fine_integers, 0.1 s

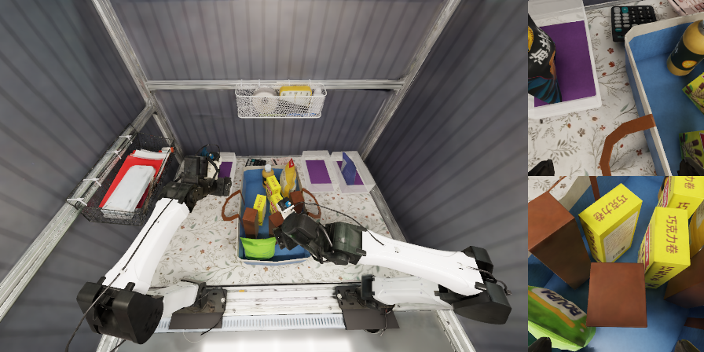R 197 -12 219, 60 36 -71, 51 -86 -1, 76. L 368 232 252, 69 -17 -71, -23 -97 1, 77. Camera -50 61 797, 63 -1 -77, -2 -100 -1
19714,-1226,21865,-26307,-7243,-10766,7607,36765,23237,25214,28008,-3171,11577,7695

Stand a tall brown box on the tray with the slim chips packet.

19763,-1141,21825,-26313,-7291,-10792,7618,36764,23237,25216,28008,-3171,11578,7644
